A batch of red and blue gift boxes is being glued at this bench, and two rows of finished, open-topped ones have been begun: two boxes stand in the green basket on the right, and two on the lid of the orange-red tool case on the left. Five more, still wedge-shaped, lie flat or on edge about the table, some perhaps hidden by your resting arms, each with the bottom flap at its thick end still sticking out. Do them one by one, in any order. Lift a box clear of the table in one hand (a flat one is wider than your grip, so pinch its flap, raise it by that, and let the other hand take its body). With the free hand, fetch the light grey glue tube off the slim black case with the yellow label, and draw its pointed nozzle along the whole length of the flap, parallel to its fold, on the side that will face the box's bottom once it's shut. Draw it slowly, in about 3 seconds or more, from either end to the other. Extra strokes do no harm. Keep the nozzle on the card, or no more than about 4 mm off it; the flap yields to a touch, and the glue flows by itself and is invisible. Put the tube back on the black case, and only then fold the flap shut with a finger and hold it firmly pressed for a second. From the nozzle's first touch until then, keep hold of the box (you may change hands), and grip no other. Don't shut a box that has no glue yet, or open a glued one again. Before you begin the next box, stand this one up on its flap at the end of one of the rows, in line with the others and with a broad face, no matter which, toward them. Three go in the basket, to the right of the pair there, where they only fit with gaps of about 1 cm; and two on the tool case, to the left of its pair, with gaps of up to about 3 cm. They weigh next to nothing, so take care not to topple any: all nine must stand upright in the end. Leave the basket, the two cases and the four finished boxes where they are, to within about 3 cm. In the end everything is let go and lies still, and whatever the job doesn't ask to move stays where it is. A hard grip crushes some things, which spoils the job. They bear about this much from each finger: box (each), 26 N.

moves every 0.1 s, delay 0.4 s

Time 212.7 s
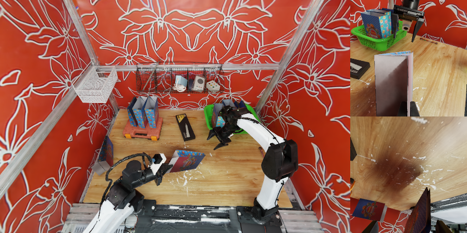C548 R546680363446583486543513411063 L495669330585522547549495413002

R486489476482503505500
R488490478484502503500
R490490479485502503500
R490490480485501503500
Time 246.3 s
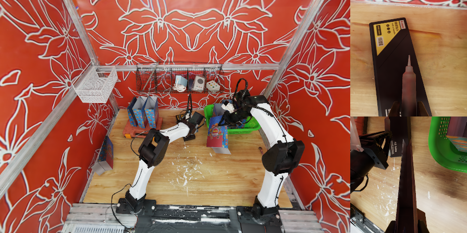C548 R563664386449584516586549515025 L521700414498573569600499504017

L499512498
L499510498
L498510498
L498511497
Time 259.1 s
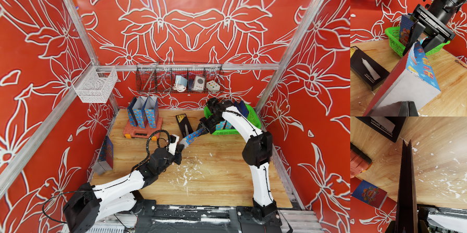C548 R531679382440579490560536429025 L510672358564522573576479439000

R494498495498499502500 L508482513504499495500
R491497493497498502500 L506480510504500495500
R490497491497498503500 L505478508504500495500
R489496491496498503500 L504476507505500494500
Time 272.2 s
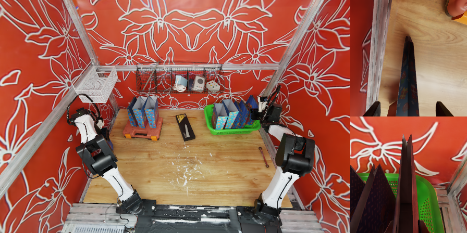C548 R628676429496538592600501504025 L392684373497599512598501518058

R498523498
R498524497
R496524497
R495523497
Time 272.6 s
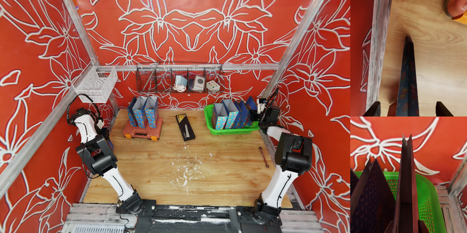C548 R628679430496536593600500504025 L392684373497599512598501518058

R495521497
R496519497
R498518496
R499517496497501500500
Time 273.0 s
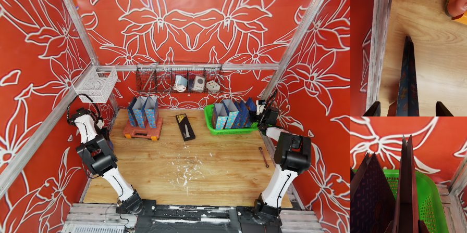C548 R628681430497536593600500504025 L392684373497599512598501518058

R499517496497501500500
R499517496497501500500
R498517496497500501500
R499516497497500501500
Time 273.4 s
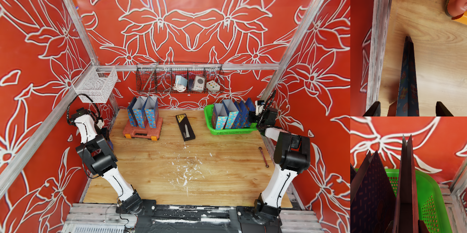C548 R627682430497536593600500504025 L392684373497599512598501518058

R499510498
R500503499
hold
R500499500500500500514
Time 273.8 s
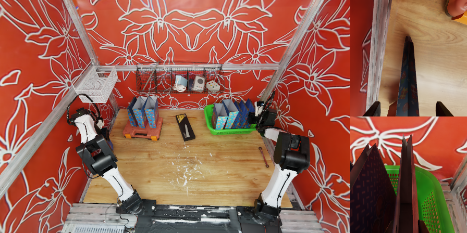C548 R627685429497537593600500503025 L392684373497599512598501518058

R500499500500500500514
R500500500500500500509
hold
hold
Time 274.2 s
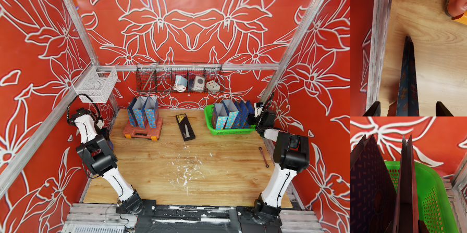C548 R627686429497538592600500503029 L392684373497599512598501518058

hold
R500495499
R500490498
R500479495
R500468492
R500455488
R501443486501500499500
R503446476499500499500
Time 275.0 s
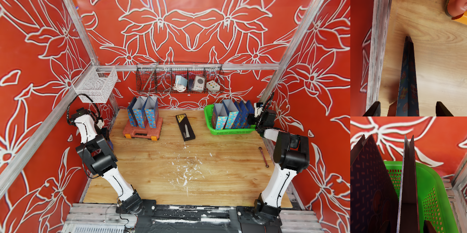C548 R627687429497538592600501503037 L392684373497599512598501518058

R504455469496500499500
R504469469495500499500
R504483468493500499500
R503494470492499500500
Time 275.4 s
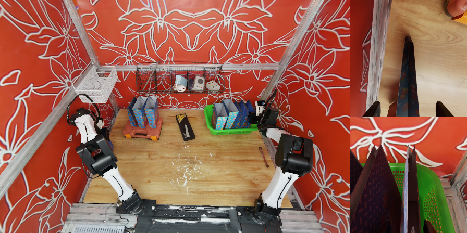C548 R626677425497540592600501503037 L392684373497599512598501518058

R501500471492499500500
R501497474493499500500
R500494477495498500500
R500491480497498500500
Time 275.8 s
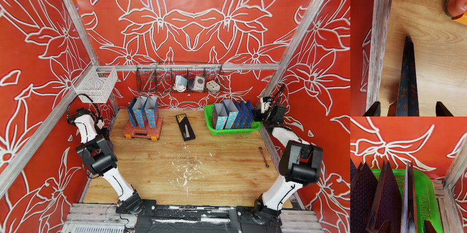C548 R627669419498542591600500502037 L392684373497599512598501518058

R500492483498498500500
R500492484498498499500
R499492484498498499500
R500491483498499499500
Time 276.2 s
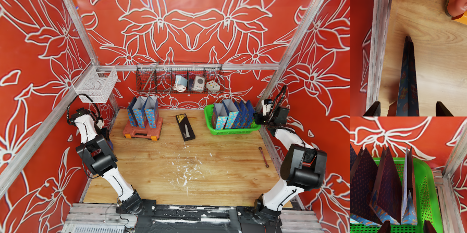C548 R627670412498548588600501502037 L392684373497599512598501518058

R500490485
R500491489
R500492491
R501493492
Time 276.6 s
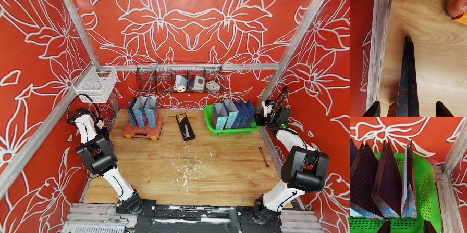C548 R627670410498550586600501502037 L392684373497599512598501518058

R501492492
R501492492
R500492494
R499495496
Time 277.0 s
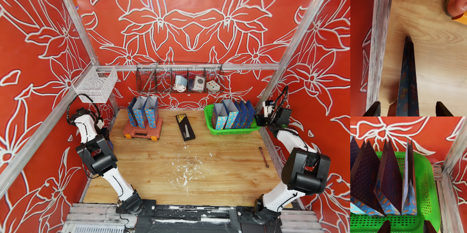C548 R627670409498551586600500502037 L392684373497599512598501518058

R499499499
R499501500
hold
hold
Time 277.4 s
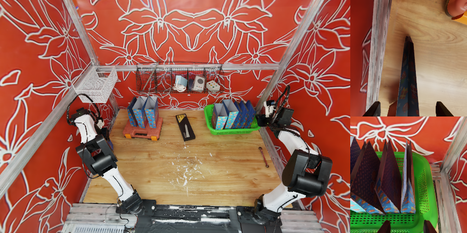C548 R627667407498550586600500502037 L392684373497599512598501518058

hold
hold
L500505499498499500500
L500511498496499500500
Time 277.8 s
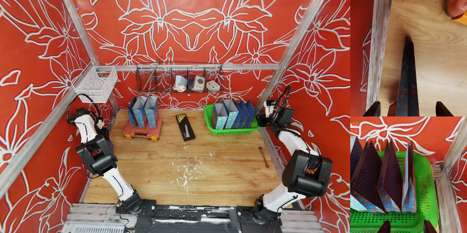C548 R627668407498551586600500503037 L391684373497599512598501518058

L500521497492499499500
L501528496489500498500
L502530495488500498500
L502526495489499498500
L503521496491499499500
L504519496492499499500
L505517497492500499500
L506516497493500499500
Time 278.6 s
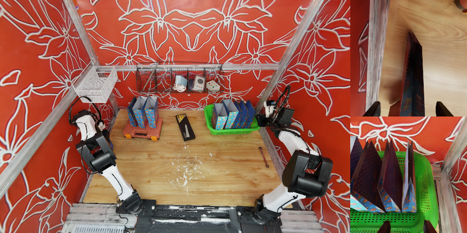C548 R627668407498551586600500503037 L390691372498600504598501518058

L506515497493500499500
L506515497493500498500
L506515496493499498500
L506513497494499499500
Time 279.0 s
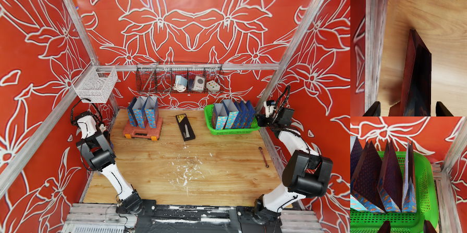C548 R627668407498551586600500503037 L390694372499600499598501518058

L506509497495499499500
L506506498496500499500
L506506498496500499500
L506506498496500499500
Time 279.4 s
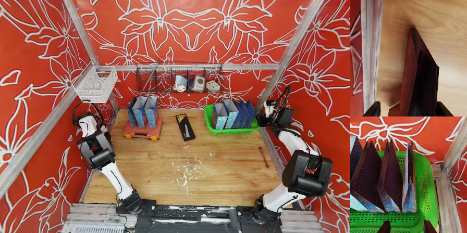C548 R627668407498551586600500503037 L390697372500600495598501519058

L506506498496500499500
L505505498497500499500
L503503498
L501501498
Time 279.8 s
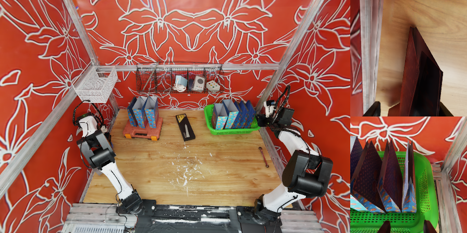C548 R627668407498551586600500503037 L390697371500600495598501519058

L501501498
hold
hold
L501501499500500500495
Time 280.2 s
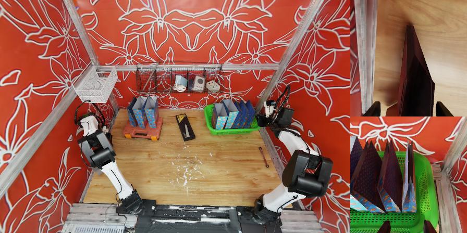C548 R627668407498551586600500503037 L391699371501600492598501519058

L501501499500500500495
L500501499500500500494
L499499501500500500494
L499499501500500501494
L499499501501500501494
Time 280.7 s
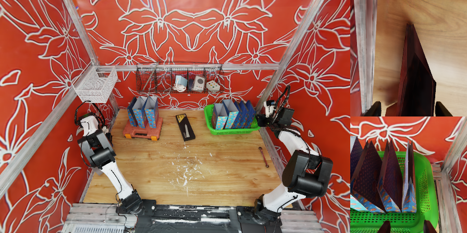C548 R627668407498551586600500503037 L391699371501600492598501519055

L499499501501500501494
L500499501501500500494
L500499501501500500494
L500499501501500500494
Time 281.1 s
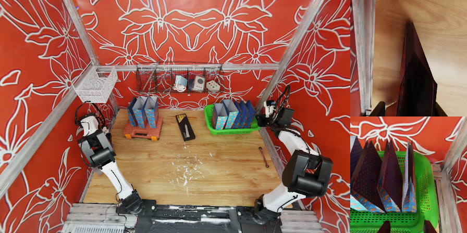C548 R627668407498551586600500503037 L391699371501600491598501519047

L499499501501500500494
L500499501501500500494
L500499501500500500494
L500499501500500500494
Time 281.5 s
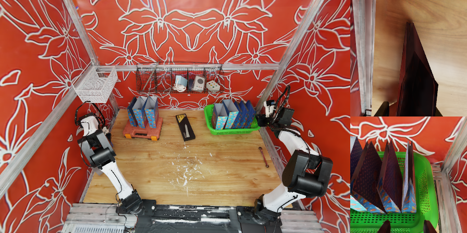C548 R627668407498551586600500503037 L391699371501600491598501519037

L500499500500500500494
L500499500500500500495
L500499500500500500495
R492501498499499501513 L500492500501500501507
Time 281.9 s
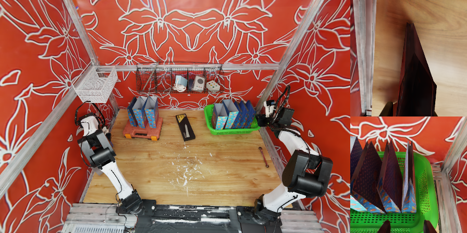C548 R627668407498551586600500503037 L391699371501600491598501519031

R484501497497499501513 L500486500503500501500
R472502493496499501507 L505476501506500500500
R459503489494499502500 L510466502509500499500
R456502485493499502500 L513460503511500498500
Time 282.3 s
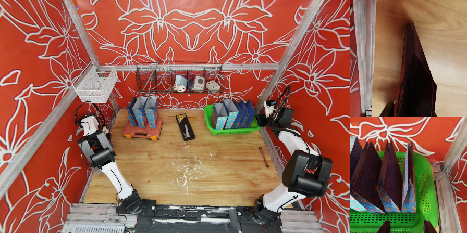C548 R627668407498551586600500503040 L391699371501600491598501519030

R457502479492500502500 L522459504514501496500
R460506477491502502500 L530463505515501493500
R459511475490502502500 L537466504515501491500
R471513478491502502500 L532477502511501491500
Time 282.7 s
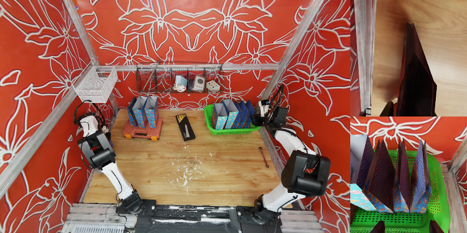C548 R616667407494553585600500507049 L393694371501600496598500519030

R472514479491503501500 L534479501510500490500
R471513480492503501500 L537479501511500488500
R462513479491502500500 L544475501513501487500
R470511481493502501500 L535477501512501490500
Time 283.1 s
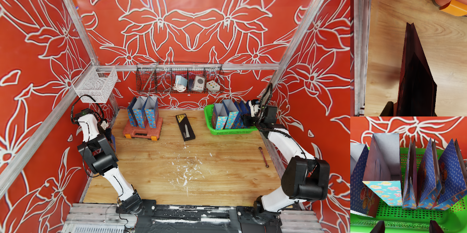C548 R602667404491557582600501510049 L401683372505599510598493517030

R473511483493503500500 L535475502512501489500
R473512485493504500500 L537475501513500488500
R466513485493503500500 L543473501513501486500
R472511487494502500500 L535477500511501489500
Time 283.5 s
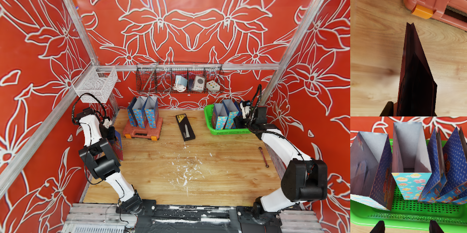C548 R592669402490561579599502511049 L409679372513597518597484516030

R474513492494503499500 L534474502512501489500
R474516496494504499500 L536475501512501487500
R467518497493503499500 L541472500514501485500
R473515495494502499500 L533475501512501488500
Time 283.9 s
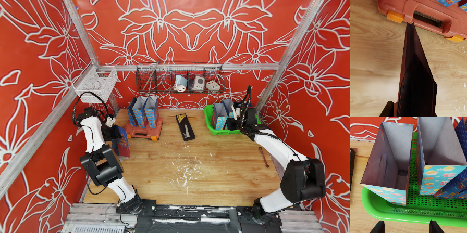C548 R578671399489564576599503512049 L420671372523593529595472512030

R475514497494503499500 L533474502513501488500
R475514499495504499500 L534473504513502487500
R468517501495503498500 L539471503514503486500
R473516497495502498500 L530475504513502488500
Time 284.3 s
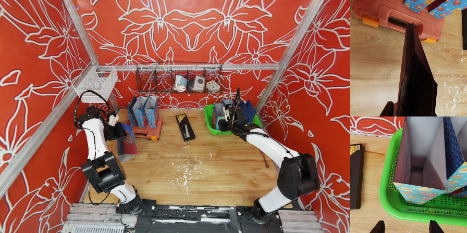C548 R569674399489567574599503513049 L429666371531588536592463509030

R475517499495503498500 L529475504513502488500
R475516502495504498500 L530475506513502487500
R469517505495503498500 L534472507514503485500
R475517500495502498500 L527476506513502488500
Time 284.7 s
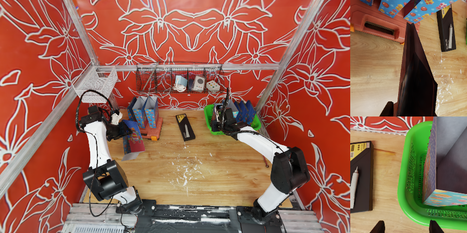C548 R558678400488569572599503513049 L438659370541580544588453504030

R477518499495502497500 L525476508514502487500
R477518501495503497500 L526476510514502486500
R469519505495503497500 L530474511515503485500
R476518501495502497500 L523476510513502488500
